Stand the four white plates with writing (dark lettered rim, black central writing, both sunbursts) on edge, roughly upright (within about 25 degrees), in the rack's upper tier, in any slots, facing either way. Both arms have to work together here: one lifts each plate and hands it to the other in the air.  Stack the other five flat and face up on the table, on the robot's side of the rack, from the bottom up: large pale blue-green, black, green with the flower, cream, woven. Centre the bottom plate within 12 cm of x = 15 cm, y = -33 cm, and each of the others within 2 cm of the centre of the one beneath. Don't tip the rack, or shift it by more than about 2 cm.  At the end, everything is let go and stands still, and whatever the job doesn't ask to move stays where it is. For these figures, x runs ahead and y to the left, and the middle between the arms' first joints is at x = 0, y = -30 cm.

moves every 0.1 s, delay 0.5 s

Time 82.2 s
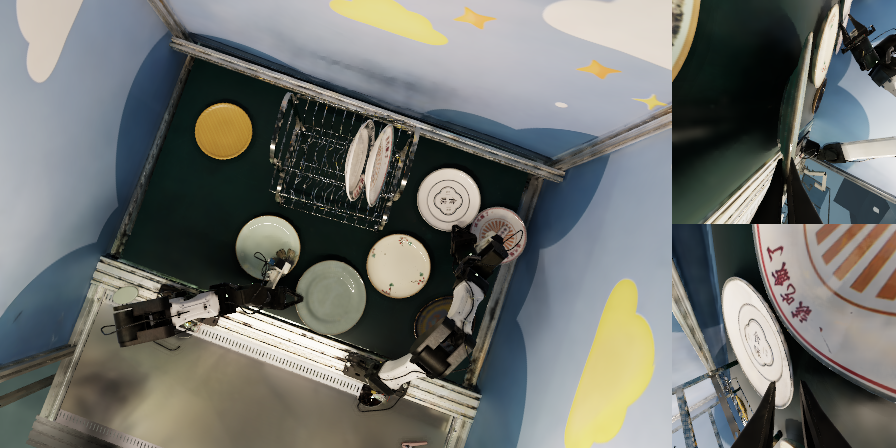C586 R589858275487570570514571432025 L474848221586549489550413503005

R501503500 L483530499499500513522
R501503500500502501475 L480535498500500518517
R501503500500502501475 L478539498500500522500
R501502500500502501491 L478541499500500524500
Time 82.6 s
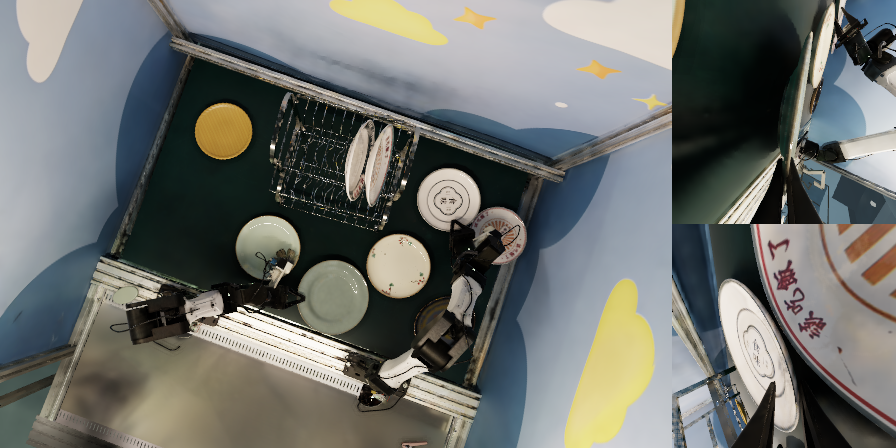C586 R590859278488569572514573433025 L474849221588546489547412502005

R500504498499502501493 L478540500501500524500
R500504498499502501493 L477538499501500523500
R500504498499502501493 L476539498501500523500
R500498498501502501493 L477534498500500520500
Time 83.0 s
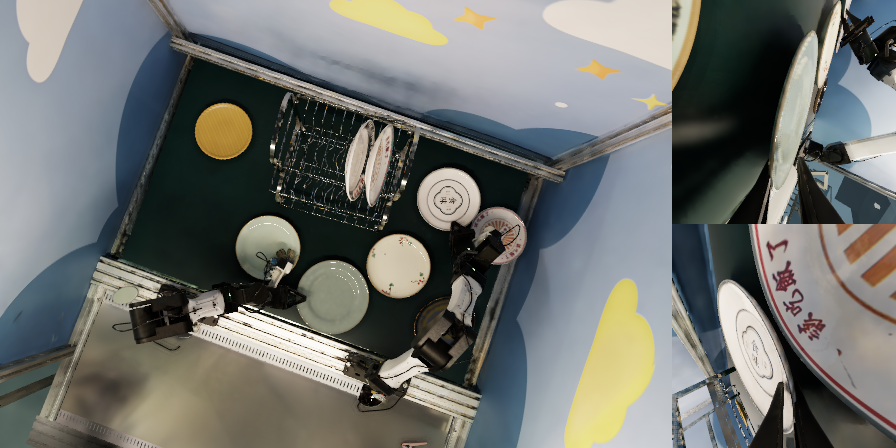C586 R590859279488568572515573434008 L473853221585552489552415501026

R500492498502502502493 L476533498499499518500
R500477498506501502493 L472530498499499517500
R499463497510501503493 L470526499498498516500
R499464497509501502494 L471525499498498515500
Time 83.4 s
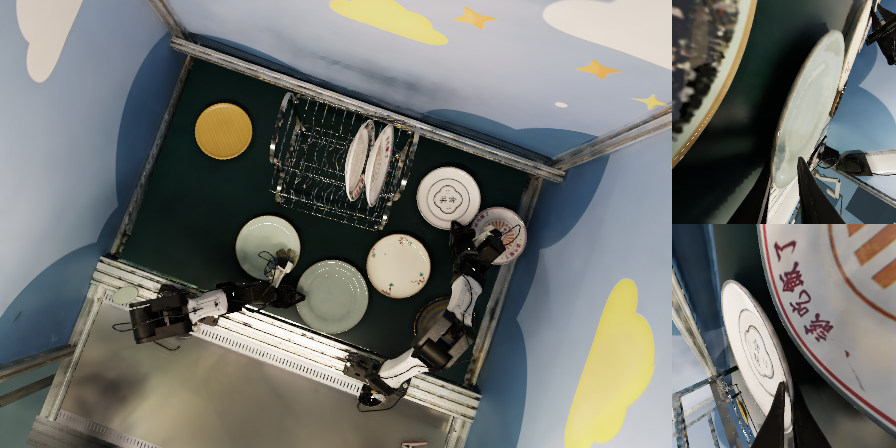C586 R590859279488568572515573434008 L472857221579561489561421499026

R499455496511501502494 L467516499498499513500
R499450494512500502500 L462511499498499513500
R500449497513500501500 L461514499498499514500
R495438488515496499500 L461507499498499512500
